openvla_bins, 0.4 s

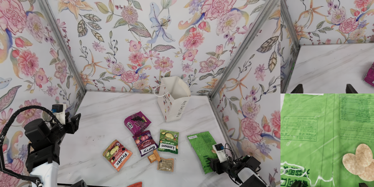R 433 387 755, -21 3 98, 95 -21 21, 62. L -337 109 634, 13 -49 86, 99 10 -9, 58. Camera 834, 0 -69 -72

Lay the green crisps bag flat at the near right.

128 128 128 128 128 128 162 128 128 128 128 128 128 155
